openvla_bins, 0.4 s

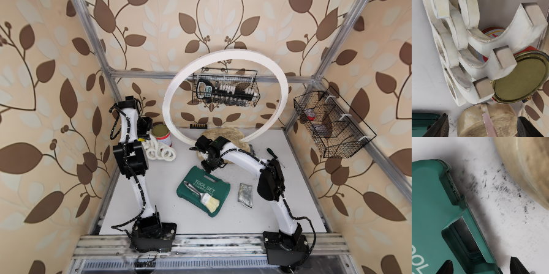R 28 168 916, -7 52 85, 81 -48 35, 51. L -310 -21 934, 16 41 90, 6 -91 41, 62. Camera 909, 4 -66 -75

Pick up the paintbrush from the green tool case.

79 159 101 134 103 107 142 128 128 128 126 129 128 173
